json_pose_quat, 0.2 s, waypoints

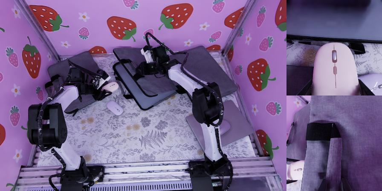R 503 15 155, 40 69 -61, 41 -73 -55, 20. L 418 197 100, 38 -62 -69, -84 -53 2, 59. Camera -89 5 910, 49 -1 -87, -4 -100 -2
{"right": {"position": [0.503, 0.015, 0.155], "rotation": [0.348, -0.889, -0.123, -0.272], "gripper": 0.020}, "left": {"position": [0.418, 0.197, 0.100], "rotation": [0.198, 0.806, -0.440, 0.344], "gripper": 0.059}}

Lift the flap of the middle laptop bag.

{"right": {"position": [0.511, 0.009, 0.189], "rotation": [0.379, -0.876, -0.085, -0.288], "gripper": 0.000}, "left": {"gripper": 0.053}}
